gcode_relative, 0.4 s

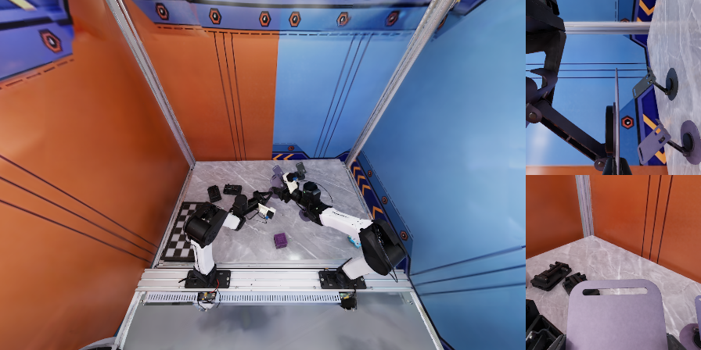R 378 -23 223, 67 73 -16, 73 -68 -2, 59. L 371 18 153, 58 -82 0, 1 0 -100, 2. Camera -114 55 885, 64 0 -76, 0 -100 0

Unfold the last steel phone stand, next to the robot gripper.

T1 G91 G1 X0.1 Y-0.6 Z-0.7 A0.0 B0.1 C0.0 S42.5
T2 G91 G1 X1.0 Y0.4 Z0.6 A-0.5 B-0.5 C0.2 S18.4
